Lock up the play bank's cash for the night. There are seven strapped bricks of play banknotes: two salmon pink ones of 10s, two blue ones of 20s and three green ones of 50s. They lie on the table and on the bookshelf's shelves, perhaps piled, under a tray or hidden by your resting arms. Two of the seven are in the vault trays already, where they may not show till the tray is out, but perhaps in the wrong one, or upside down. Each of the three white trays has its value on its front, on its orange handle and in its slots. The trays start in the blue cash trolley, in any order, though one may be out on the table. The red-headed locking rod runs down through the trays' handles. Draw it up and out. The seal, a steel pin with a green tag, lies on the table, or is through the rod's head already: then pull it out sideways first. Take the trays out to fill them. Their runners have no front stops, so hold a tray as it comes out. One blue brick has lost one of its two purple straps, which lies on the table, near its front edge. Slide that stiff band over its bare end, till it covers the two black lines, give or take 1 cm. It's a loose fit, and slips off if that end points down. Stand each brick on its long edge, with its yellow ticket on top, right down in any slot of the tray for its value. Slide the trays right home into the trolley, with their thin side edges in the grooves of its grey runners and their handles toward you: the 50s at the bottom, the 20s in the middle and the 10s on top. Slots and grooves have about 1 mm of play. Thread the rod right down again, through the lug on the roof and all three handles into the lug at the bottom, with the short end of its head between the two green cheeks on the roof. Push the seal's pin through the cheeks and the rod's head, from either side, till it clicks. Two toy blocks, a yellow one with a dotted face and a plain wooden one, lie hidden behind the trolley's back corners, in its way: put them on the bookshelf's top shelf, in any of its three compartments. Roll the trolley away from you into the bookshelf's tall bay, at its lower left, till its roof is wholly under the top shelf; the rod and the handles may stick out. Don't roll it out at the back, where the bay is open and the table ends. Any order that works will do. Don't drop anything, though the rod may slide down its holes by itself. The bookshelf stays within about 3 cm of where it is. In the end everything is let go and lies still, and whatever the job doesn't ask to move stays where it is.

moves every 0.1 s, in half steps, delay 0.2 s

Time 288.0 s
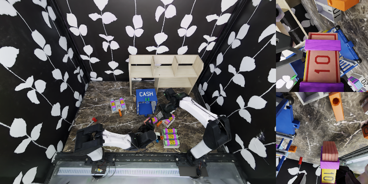C550 R542689347443581490532511406061 L524690338529533590448584486051

R485530487492500503500
R488532484490500502500
R489532482489500501500
R489534479489498501500
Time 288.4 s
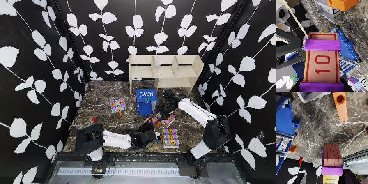C550 R540691347442581491531513406061 L523690338529533590448584486051

R490534478489498498500
R493534478489498498500
R496530483490498499500
R499528486490500499500
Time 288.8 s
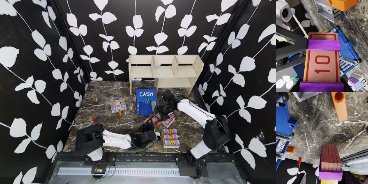C550 R539693346442581490532512406061 L523690338529533590448584486051

R499524489490500499500
R499524489490500499500
R499524489490498499500
R499524489490498499500
